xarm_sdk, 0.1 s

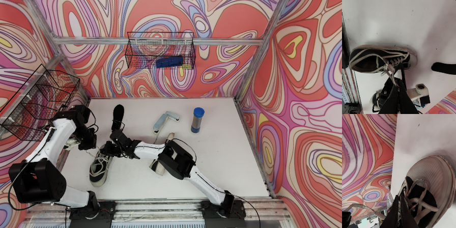R 269 313 74, 7 89 -45, 14 -45 -88, 3. L 258 326 156, 2 0 -100, 97 26 2, 2. Camera -118 -57 873, 63 -1 -78, -1 -100 0
right.set_servo_cartesian([269.4, 312.8, 73.9, -117.1, -8.9, 0.1])
right.set_gripper_position(24)
left.set_servo_cartesian([257.8, 326.3, 155.9, 179.0, 0.4, 104.9])
left.set_gripper_position(20)

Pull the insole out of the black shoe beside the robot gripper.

right.set_servo_cartesian([265.2, 309.8, 64.5, -118.5, -8.0, 0.7])
left.set_servo_cartesian([252.0, 325.2, 151.1, 180.8, 0.2, 104.9])
left.set_gripper_position(0)
